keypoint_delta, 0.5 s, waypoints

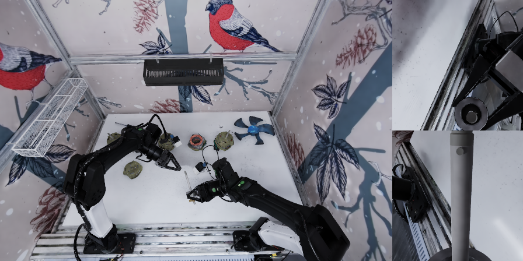R -23 742 271, -85 52 -3, 43 73 53, 44. L -89 694 368, 80 49 -35, 34 -85 -40, 32. Camera 880, -1 77 64, 100 1 0

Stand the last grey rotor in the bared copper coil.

R499502500521534525483470478 L504508496501490499507486491
